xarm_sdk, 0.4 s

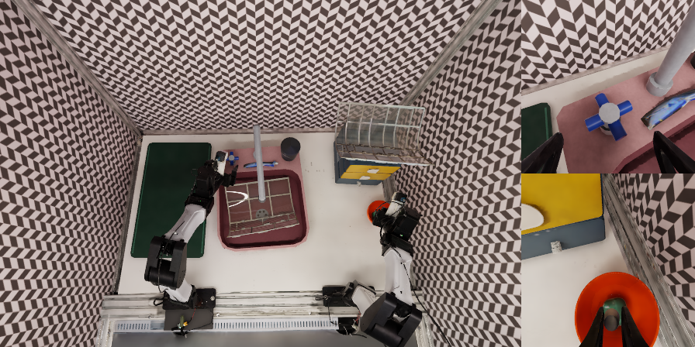R 310 -455 112, 65 -23 -72, -33 -94 1, 13. L 505 162 136, 81 -34 -47, -39 -92 0, 83. Camera 89 27 1150, 35 0 -94, -1 -100 0
right.set_servo_cartesian([310.1, -455.4, 112.2, 179.6, -43.6, -18.9])
right.set_gripper_position(120)
left.set_servo_cartesian([504.7, 162.4, 136.0, 179.9, -62.1, -22.7])
left.set_gripper_position(756)

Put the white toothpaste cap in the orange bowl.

right.set_servo_cartesian([317.3, -470.2, 128.9, 178.0, -46.6, -20.0])
right.set_gripper_position(0)
left.set_servo_cartesian([504.6, 162.4, 136.2, 180.0, -62.1, -22.7])
left.set_gripper_position(749)
